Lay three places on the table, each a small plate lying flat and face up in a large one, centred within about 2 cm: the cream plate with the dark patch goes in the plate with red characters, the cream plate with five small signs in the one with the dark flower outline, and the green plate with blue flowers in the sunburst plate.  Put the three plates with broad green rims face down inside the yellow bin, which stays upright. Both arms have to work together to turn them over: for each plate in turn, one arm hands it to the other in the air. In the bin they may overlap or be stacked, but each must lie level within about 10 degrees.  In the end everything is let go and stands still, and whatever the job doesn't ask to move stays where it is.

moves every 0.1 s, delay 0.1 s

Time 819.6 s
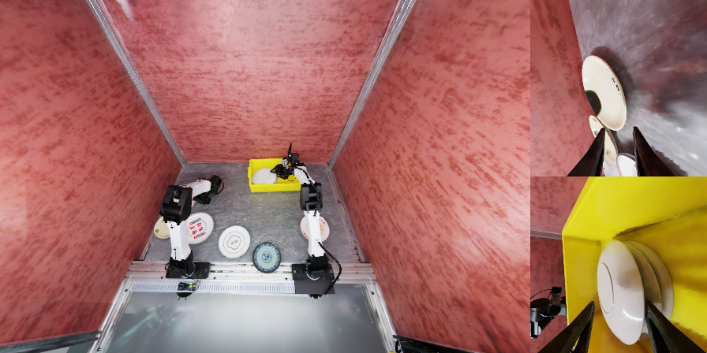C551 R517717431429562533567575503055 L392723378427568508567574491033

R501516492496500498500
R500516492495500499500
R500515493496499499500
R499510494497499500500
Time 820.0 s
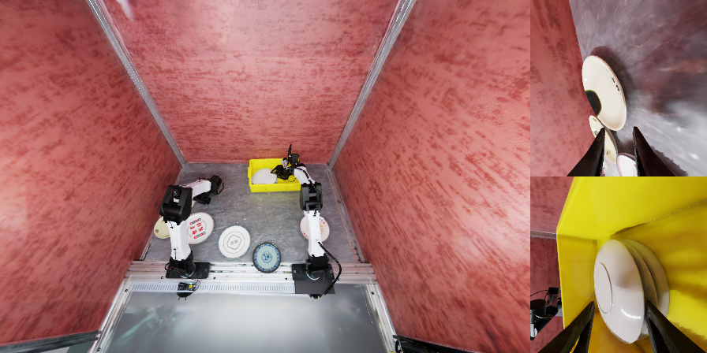C551 R517719430430563533568574502055 L392723378427568508567574491033

R499509495497499500500
R499508495497500500500
R499505497
R499503497
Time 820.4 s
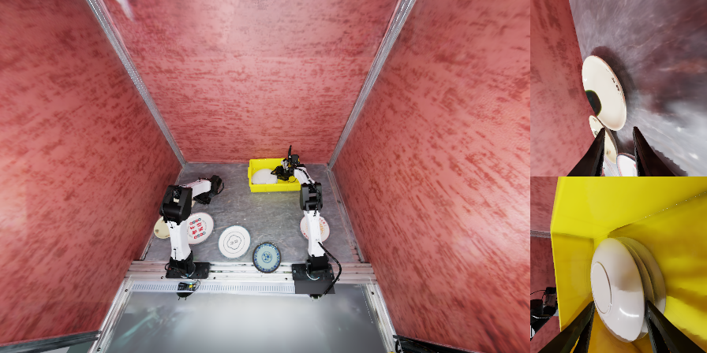C551 R518721429430564532568573500055 L392723378427568508567574491033

hold
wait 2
R499498500
R506498501 L500507500
R513498501 L499514501
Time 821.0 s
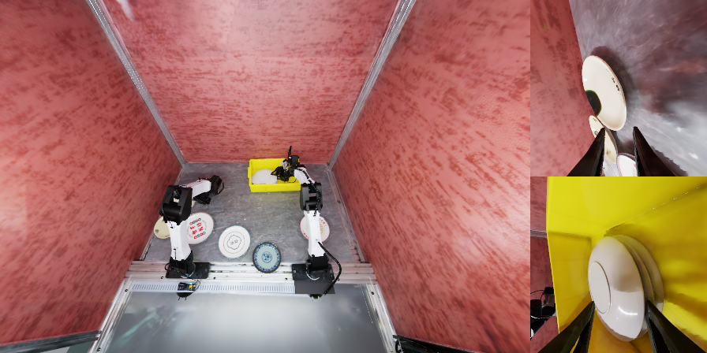C551 R518722429430565531568573500055 L392723378427568508567574491033

R517498501 L498520501
R521497502 L497524501
R523494503 L496525501
R522491504 L494526500497501501500
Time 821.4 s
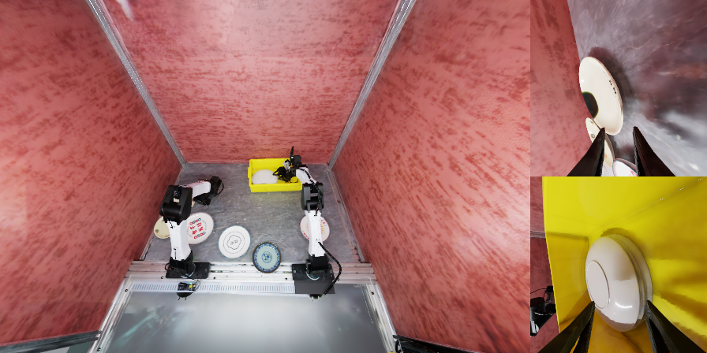C551 R523722429430565531568574498055 L391726378427568509567574493033

R521479502501499500489 L492522501497501501500
R521469501501499500489 L490518502
R519461495501498500491 L488515502498502501494
R518459489 L487514502498502501494
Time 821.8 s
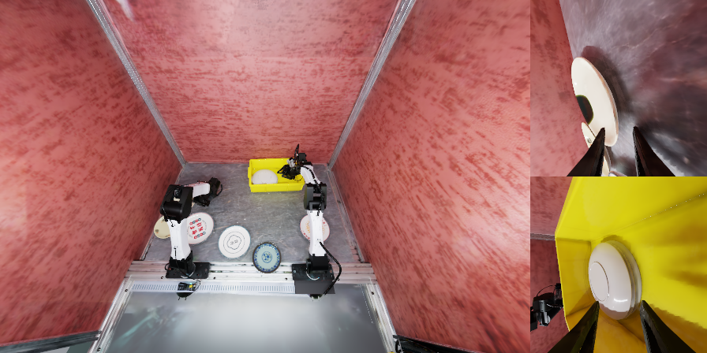C551 R529714430430564532567574500043 L388730379427568509567574493031

R515463484 L488513501497502501500
R514455480 L489510503
R513441479503499499500 L489511502
R513428478506499499500 L489511501497501499500
